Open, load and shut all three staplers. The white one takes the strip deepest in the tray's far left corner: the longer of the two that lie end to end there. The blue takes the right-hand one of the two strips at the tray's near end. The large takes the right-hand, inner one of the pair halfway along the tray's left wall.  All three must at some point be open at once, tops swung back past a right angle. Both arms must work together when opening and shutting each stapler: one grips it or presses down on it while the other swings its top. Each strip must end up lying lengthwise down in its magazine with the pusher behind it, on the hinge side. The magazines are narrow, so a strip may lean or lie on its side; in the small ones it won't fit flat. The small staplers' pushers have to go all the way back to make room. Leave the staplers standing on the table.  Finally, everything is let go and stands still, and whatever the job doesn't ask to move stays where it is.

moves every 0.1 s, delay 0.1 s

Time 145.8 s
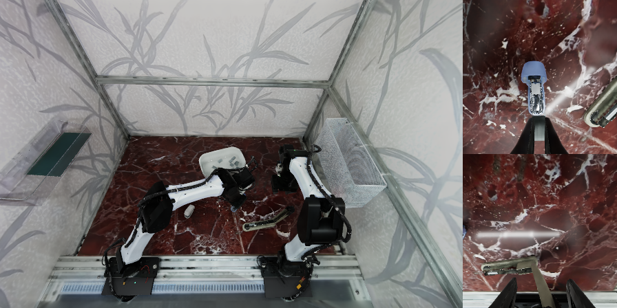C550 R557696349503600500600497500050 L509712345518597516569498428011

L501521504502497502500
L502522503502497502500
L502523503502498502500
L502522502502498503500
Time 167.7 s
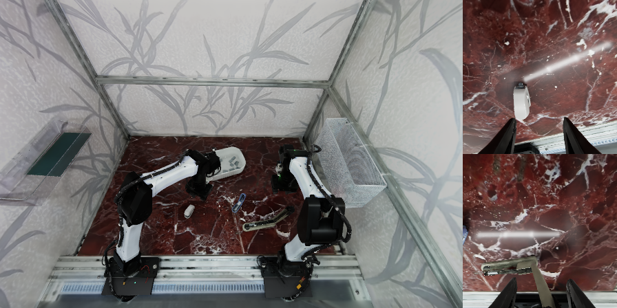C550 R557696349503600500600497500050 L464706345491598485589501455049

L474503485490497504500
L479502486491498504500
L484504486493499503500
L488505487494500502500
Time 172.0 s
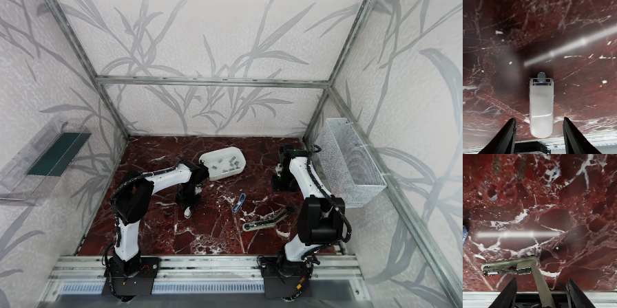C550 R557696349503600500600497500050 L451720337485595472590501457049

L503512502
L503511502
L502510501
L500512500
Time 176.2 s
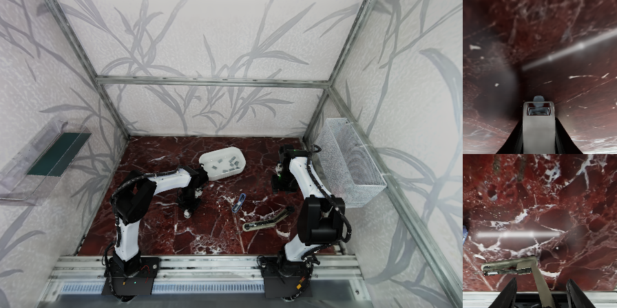C550 R557696349503600500600497500050 L452727336489596474591499458028

L499502501500500501495
L498502501500500501495
L498502501500500502506
L498502501
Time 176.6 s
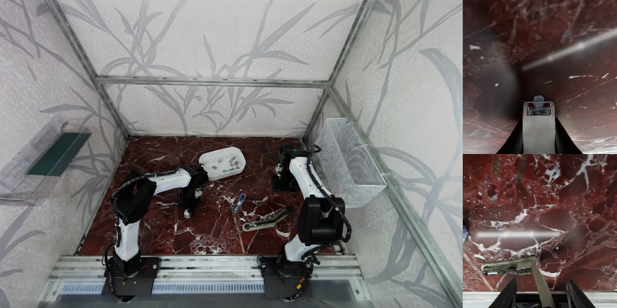C550 R557696349503600500600497500050 L452727336489596474591499458028

L498502501
L498502501
L498502501
L499502500
L499502500
L499502500
R489496498503498500500 L500493501500498501500
R479491495505495500500 L502485502500495501500
R466494492509492500500 L505483503500490501500
R459497491512490501500 L509482505500485500500
R461502492513491501500 L510484505500483500500
R462505496514492502500 L511487503499481499500
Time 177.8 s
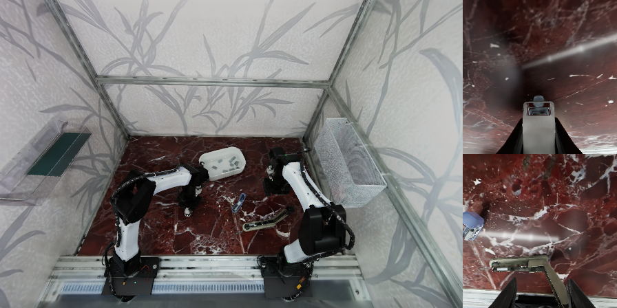C550 R547695345502600507599497511050 L453724338488596475593502464028

R461506499516491502500 L512489503499479499500
R467505501515493502500 L512490502499481498500
R465504503517492504500 L513490503499480498500
R463503504518492505500 L514489504499479497500
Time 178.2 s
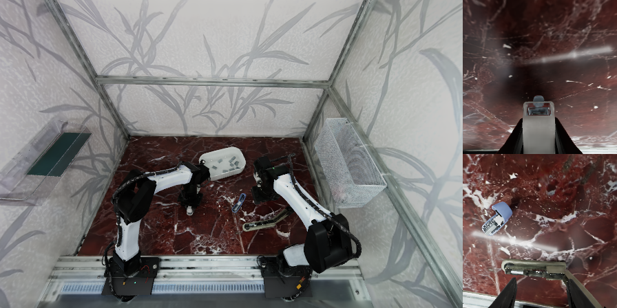C550 R535698341499598518597497524050 L455723339491596473598503480028

R468502504516493504500 L513490504499481497500
R464502505517492506500 L513490505499480497500
R462502506518492507500 L513490506499478498500
R467501505516493506500 L512491506499481497500
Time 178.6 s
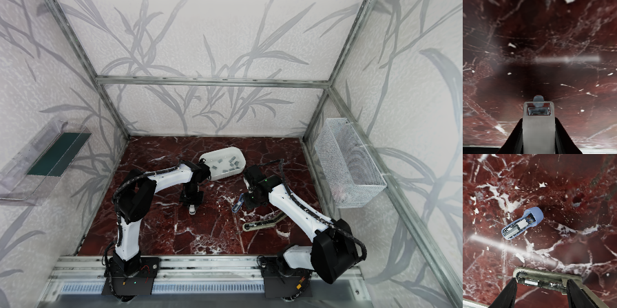C550 R525701339493596528594497535050 L458723339496596472600504497028

R463500506517492508500 L513491506500480497500
R460499508519492509500 L514491506500479497500
R464499506517493509500 L514491506500481497500
R460498506517493510500 L516491508501480496500
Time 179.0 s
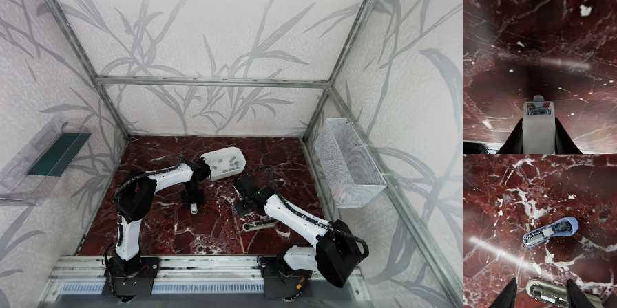C550 R514705336485592537588496547050 L460722340499596472599505514028

R457496508518492512500 L517492509501479496500
R458495507517493512500 L516492509501481496500
R456497506516493512500 L517492509501480496500
R455497507516493513500 L518492510501480496500
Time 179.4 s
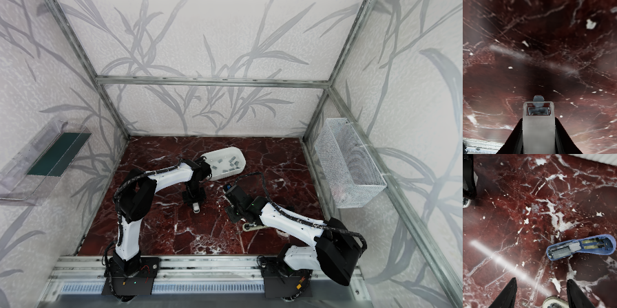C550 R504707334474586544583496556050 L462722341503596472595505530028

R458498507514494512500 L517492509501481496500
R464501507512496511500 L520492510501479495500
R468500509511497510500 L521493510501478495500
R475498509509498509500 L519493509501482495500
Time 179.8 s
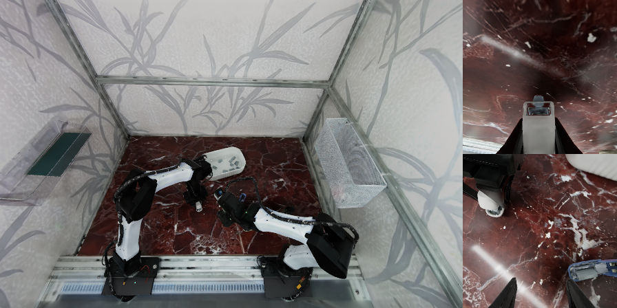C550 R494711333466580548578496562050 L464722343508596474588506547028

R482494509508500508500 L517498509501485495500
R487490509507501507500 L516502508501488496500
R489490507506501506500 L515503507501490496500
R491492506505501505500 L513503504501493496500
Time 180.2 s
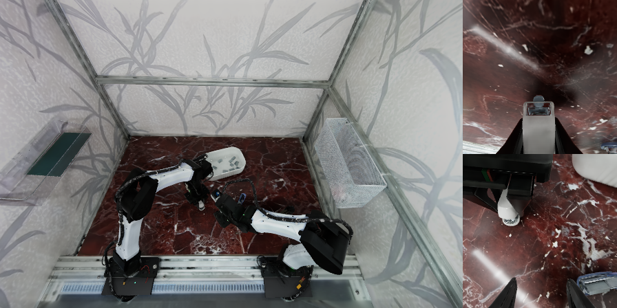C550 R491712334462578551577496563050 L467724345511597477581505559028

R493493505504501504500 L511501503501495495500
R493494505504501504500 L509501501500497496500
R493494505504501504500 L507503499499498496500
R493494505504501504500 L506505498499499497500
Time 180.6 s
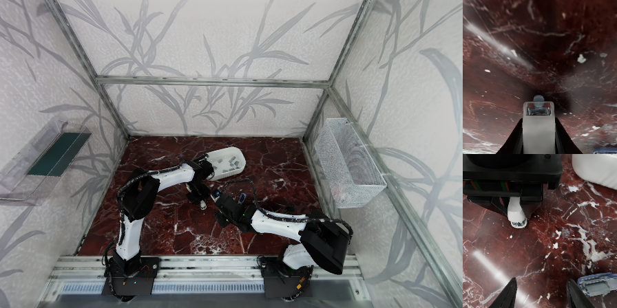C550 R491712334462577551577496563050 L468726347513597479578503562028

R493494505504501504500 L506506497499499497500
R493494505504501504500 L506504497499499497500
R494495504503501503500 L506502498499499497500
R496496503502501502500 L505502497499499497500
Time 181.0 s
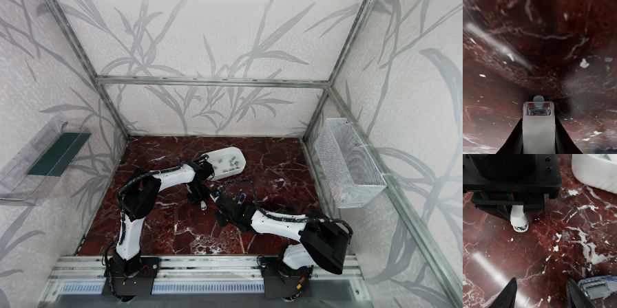C550 R490711335461575553577496563050 L468727347513597478578503562028

R498498502 L505502497499499497500
R499498502 L505502497499499497500
R499498501 L505502497499499497500
L505502497499499497500
